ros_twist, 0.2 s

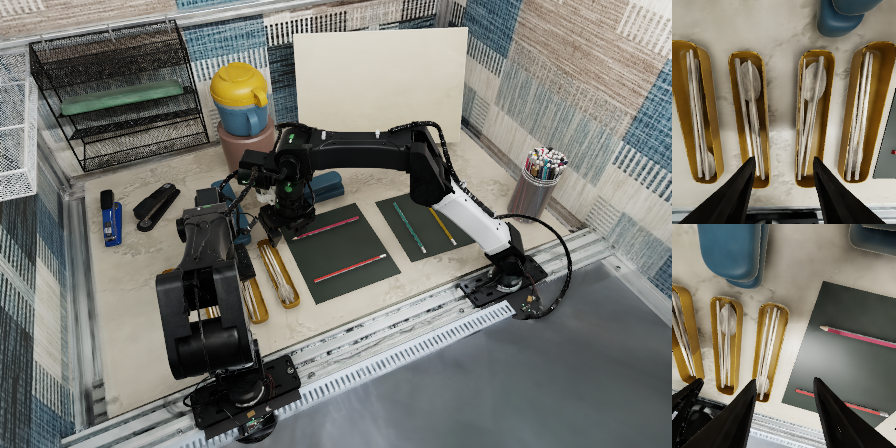R 262 120 85, 4 13 -99, 22 -97 -12, 61. L 206 268 69, 21 -2 -98, -4 -100 2, 59. Camera -382 294 851, 61 -28 -74, -42 -91 0

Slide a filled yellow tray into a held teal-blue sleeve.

right_twist: {linear: {x: 0.091, y: -0.078, z: 0.018}, angular: {x: 0.09, y: -0.24, z: 0.69}}
right_gripper: {position: 0.070}
left_twist: {linear: {x: -0.030, y: -0.066, z: 0.003}, angular: {x: -0.04, y: -0.11, z: 0.00}}
left_gripper: {position: 0.068}
